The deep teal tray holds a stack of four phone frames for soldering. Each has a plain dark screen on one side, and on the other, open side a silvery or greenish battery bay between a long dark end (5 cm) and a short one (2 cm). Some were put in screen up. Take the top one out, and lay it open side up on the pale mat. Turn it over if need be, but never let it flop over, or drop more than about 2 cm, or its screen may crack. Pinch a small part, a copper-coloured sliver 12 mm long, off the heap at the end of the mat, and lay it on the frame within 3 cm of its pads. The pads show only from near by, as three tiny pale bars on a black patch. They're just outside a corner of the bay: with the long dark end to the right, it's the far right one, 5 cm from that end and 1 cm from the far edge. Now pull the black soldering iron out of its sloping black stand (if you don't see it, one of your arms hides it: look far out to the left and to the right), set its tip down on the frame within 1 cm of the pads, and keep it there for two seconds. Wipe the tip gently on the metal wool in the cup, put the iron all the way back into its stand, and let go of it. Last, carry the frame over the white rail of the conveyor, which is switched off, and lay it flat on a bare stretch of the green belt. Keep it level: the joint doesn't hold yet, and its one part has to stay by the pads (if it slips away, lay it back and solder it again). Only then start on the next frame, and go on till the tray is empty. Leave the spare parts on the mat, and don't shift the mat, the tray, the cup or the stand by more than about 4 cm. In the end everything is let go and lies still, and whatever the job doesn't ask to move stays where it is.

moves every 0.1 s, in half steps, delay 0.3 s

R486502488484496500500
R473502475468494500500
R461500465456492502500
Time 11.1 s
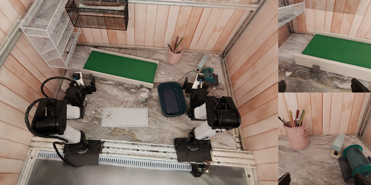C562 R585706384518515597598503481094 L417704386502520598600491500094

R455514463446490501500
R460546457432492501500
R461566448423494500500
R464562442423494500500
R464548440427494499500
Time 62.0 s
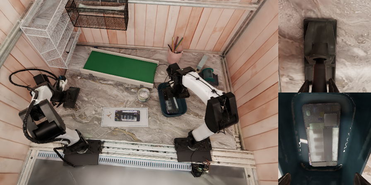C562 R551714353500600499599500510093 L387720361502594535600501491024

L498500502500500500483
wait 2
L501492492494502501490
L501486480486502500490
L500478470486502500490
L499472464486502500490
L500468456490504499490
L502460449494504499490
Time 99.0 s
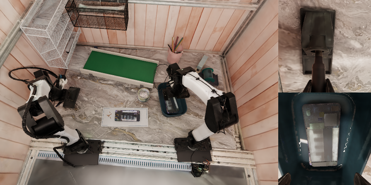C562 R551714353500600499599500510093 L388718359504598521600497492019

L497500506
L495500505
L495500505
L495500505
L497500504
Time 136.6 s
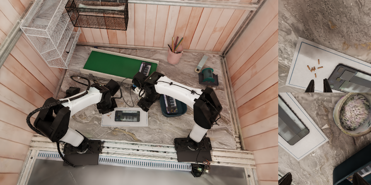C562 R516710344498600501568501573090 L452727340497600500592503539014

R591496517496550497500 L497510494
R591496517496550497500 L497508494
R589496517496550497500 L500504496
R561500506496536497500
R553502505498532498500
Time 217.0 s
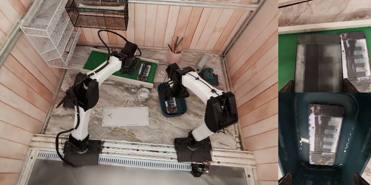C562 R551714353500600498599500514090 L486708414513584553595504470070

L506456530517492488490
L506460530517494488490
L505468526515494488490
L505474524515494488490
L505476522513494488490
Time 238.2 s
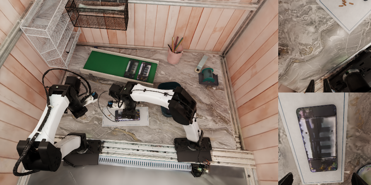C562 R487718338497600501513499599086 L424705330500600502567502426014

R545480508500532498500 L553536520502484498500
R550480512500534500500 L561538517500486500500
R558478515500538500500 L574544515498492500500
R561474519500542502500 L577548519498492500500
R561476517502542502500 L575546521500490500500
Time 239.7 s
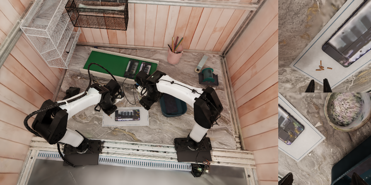C562 R519711346499600500574500567086 L456725341499600504569503428014

R587486517498556500500 L501512492
R585486516498554498500 L499512490
R559488507498540500500 L497510490
R549490506500536500500 L497508492
R547492506500534500500 L500504496
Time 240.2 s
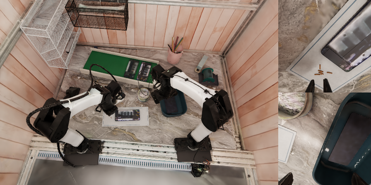C562 R536710350500600500593500537086 L457727341499600503569503428014

R547492508502534500500
R539492507502528502500
R526500501502520500500
R518506500502514500500
R516510500502512500500
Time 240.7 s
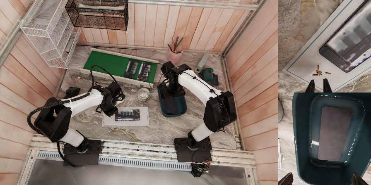C562 R545710353500600499599500516086 L457728340498600502570503428014

R514510502502512502500
R513508504502510502500
R511508505504510501500
R511508505504510501500
R509506505502510502500
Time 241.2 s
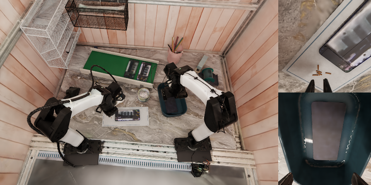C562 R549712352501600498599499511086 L457728340498600502570503428014

R507500507504508501500
R505496507504508501500
R505496505504506501500
R504496501502506502500
R504496501502506502500
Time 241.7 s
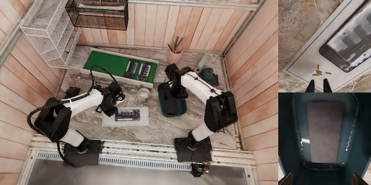C562 R550715352501600498600499509086 L457728340498600502570503428014

R504494501
R502494502
R500496500
hold
hold
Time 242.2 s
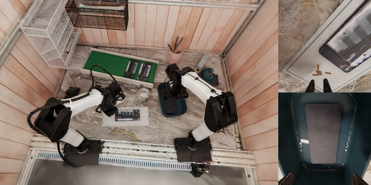C562 R550714353500600499600500507086 L457728340498600502570503428014

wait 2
L503510506
L505520511502500498500
L506522513
L505520511
L507516511
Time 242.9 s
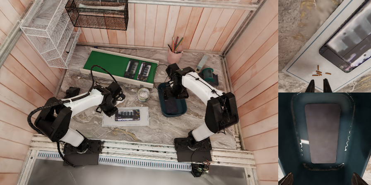C562 R550714352500600499600500506086 L457729340498600502570503428014

L505516509
L503516506
L500516504
L500516502500500500500
L500510502
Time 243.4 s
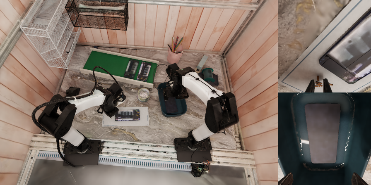C562 R550714352500600499600500506086 L457733341498600502570503428014

L500504504
L500504504
L500504504
L500504504
L500504504
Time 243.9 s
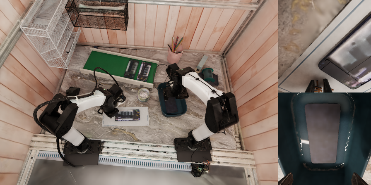C562 R550714352500600499600500506086 L457735340498600502570503428014

L500504504
L502504504
L502504504
L502502504
L502502504
L502504504
L502504504
L502504504500500498495
L502502504500500498495
L502504504502500500495
L500502502502500500495
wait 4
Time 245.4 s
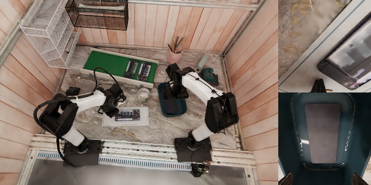C562 R550714352500600499600500506086 L458735341499600502570502428002

L508482513505500495500
L519460526511498493500
L533436524511498491500
L547414522511496491500
L568420512509496491500
L578436494505498493500
L581454488
L581466490500494498500
L580472496500492496500
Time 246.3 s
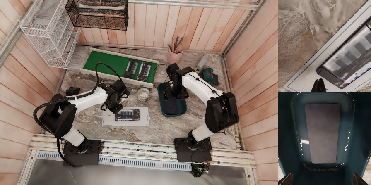C562 R550714352500600499600500506086 L466727345504600508569503428001

L576470496501492494500
L558470499501494494500
L542486499501494496500
L530500496
L524510497
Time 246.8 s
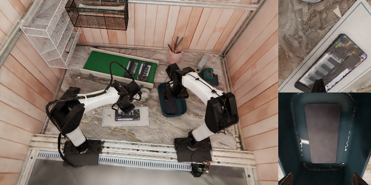C562 R550714352500600499600500506086 L483724344507599509568502427001

L524504499
L516500502
L512498500
L506500499
L501506496500498500500
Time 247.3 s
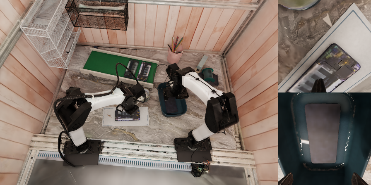C562 R550714352500600499600500506086 L487728343506599508569502428001

L500508496
L501508496
L501500496
L501494496
L504490498
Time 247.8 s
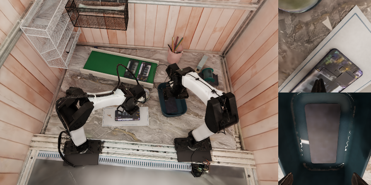C562 R550714352500600499600500506086 L488731344507599509569501428001

L501488496
L501488496
L501488496
L500488496
L500488498
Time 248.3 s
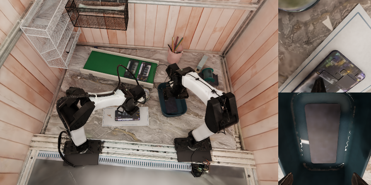C562 R550714352500600499600500506086 L488732344507599509569501428001

L500488500
L500488500
L502488502
L504488503
L505490505
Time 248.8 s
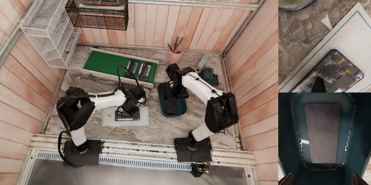C562 R550714352500600499600500506086 L488732343507599508570501428001

L505494505
L504496503
L502498504
hold
hold
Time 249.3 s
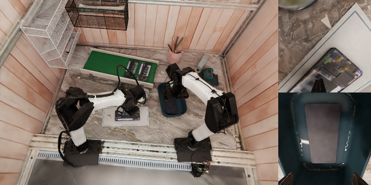C562 R550714352500600499600500506086 L488731343507599509570501429001

hold
L500506504
L503510506
L499518504
L497524504
L497524504
L494524501
L492524497497502504510
L489524495497502504510
L489524495495500505507
L489524493495502505500
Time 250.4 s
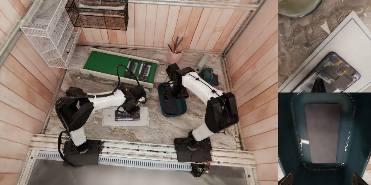C562 R550714352500600499600500506086 L489731344509599510570501429002

L491520495497502504500
L494512497
L511476511503500496500
L527446521509500489500
L525426521509500489500
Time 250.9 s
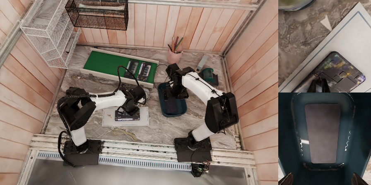C562 R550714352500600499600500506086 L488733343507599509569501428010

L518410516507500489500
L507424507505500491500
L500444502503500496500
L498468498
L500476500
